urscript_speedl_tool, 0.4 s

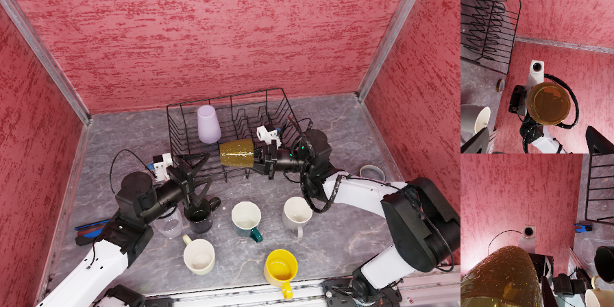R 18 606 397, -100 2 8, 2 100 0, 7. L -70 582 351, 74 13 67, 1 -98 17, 93. Camera 854, -2 83 56, 100 2 0

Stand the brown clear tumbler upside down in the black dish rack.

speedl(in_tool([0.000, 0.000, 0.002, 0.00, 0.00, 0.01]), a=5) # right
rq_move(255) # right
speedl(in_tool([0.001, 0.001, 0.000, 0.00, 0.01, 0.01]), a=5) # left
rq_move(3) # left
